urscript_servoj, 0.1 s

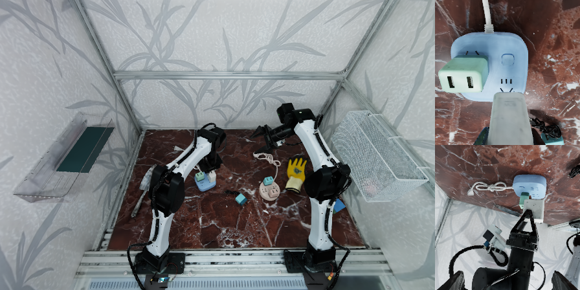R joints 10 128 136 -86 -50 90, 424 -98 242, 0 77 -64, -96 -17 -21, 73. L joints -29 121 112 -80 0 -56, 358 104 119, -1 0 -100, 45 -89 -1, 30. Camera -80 77 864, 63 -1 -78, -1 -100 1
servoj([0.1785, 2.2327, 2.3762, -1.5081, -0.8792, 1.5698]) # right
rq_move(55) # right
servoj([-0.5030, 2.1146, 1.9500, -1.3882, 0.0062, -0.9788]) # left
rq_move(173) # left

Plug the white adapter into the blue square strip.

rq_move(54) # right
servoj([-0.4886, 2.1138, 1.9025, -1.3417, 0.0227, -0.9601]) # left
rq_move(211) # left
